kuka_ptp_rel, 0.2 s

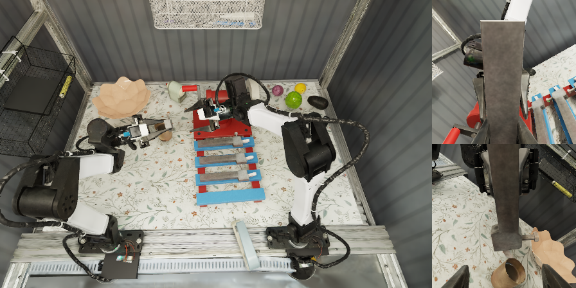R joints 26 110 77 0 -71 -66, 338 39 218, -17 97 -17, 80 24 55, 61. L joints -6 86 30 75 71 20, 292 111 255, 20 -98 9, -76 -21 -61, 24. Camera -177 -38 863, 54 -1 -84, -2 -100 -1

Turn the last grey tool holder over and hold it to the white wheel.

R: GRIP(61.8)
L: PTP_REL {A1 -0.03, A2 -0.56, A3 -0.17, A4 -1.08, A5 -0.39, A6 0.29}
L: GRIP(0.0)
